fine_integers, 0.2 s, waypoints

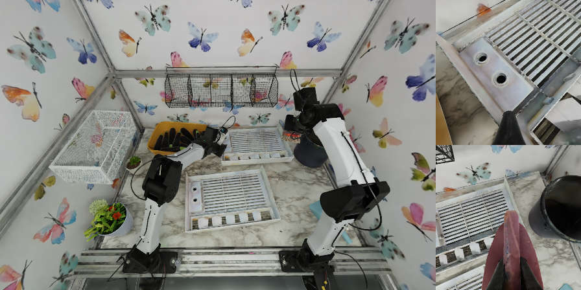R 463 -294 292, 58 -21 -79, -27 -96 6, 17. L 528 18 71, 56 -44 -71, -62 -79 0, 0. Camera -53 42 802, 63 0 -77, -1 -100 0
46302,-29405,29184,28240,-3569,9535,1659,52754,1781,7133,25417,-8756,10545,0

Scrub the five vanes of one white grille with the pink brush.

46795,-33226,31857,28122,-3649,10570,0,52455,1952,6456,25597,-8759,10173,0
